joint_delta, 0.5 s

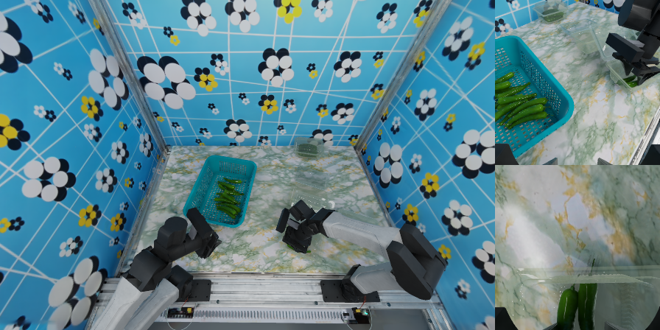R joints 40 81 41 -35 -11 -25, 162 -146 17, 5 31 -95, 92 -38 -7, 51. L joints -30 23 38 -47 17 11, 132 180 175, 55 -66 -51, -77 -64 0, 44. Camera -123 60 875, 64 1 -77, 0 -100 -1

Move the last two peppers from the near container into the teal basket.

R513489487522539504496 L500500500500500500499
